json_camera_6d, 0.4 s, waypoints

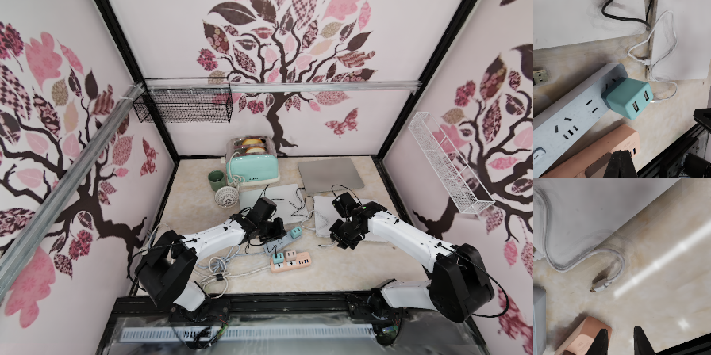R 266 247 822, -13 59 80, 71 61 -33, 21. L 66 215 829, 64 32 70, 76 -41 -50, 0. Camera 883, -1 -64 -77
{"right": {"position": [0.266, 0.247, 0.822], "rotation": [0.687, -0.526, 0.501, 0.715, 0.615, -0.334], "gripper": 0.021}, "left": {"position": [0.066, 0.215, 0.829], "rotation": [-0.127, -0.853, 0.506, 0.761, -0.411, -0.502], "gripper": 0.000}}

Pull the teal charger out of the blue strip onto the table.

{"right": {"position": [0.259, 0.210, 0.814], "rotation": [-0.174, -0.895, 0.411, 0.981, -0.121, 0.153], "gripper": 0.022}, "left": {"position": [0.066, 0.215, 0.829], "rotation": [-0.127, -0.853, 0.506, 0.761, -0.411, -0.502], "gripper": 0.000}}
